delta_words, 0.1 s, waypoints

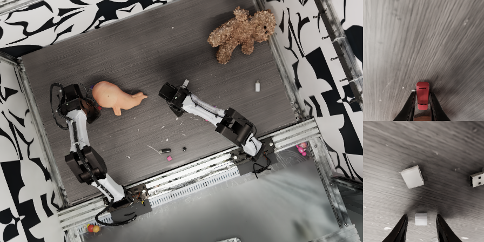R -1 1376 137, 1 100 -1, 75 0 66, 39. L -401 1373 114, 5 100 3, -65 1 76, 20. Camera 1389, 0 100 5, 100 0 0

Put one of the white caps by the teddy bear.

R right 15 near 11 tipnear 3 tipright 4 close 16 L right 0 tipaway 0 open 8
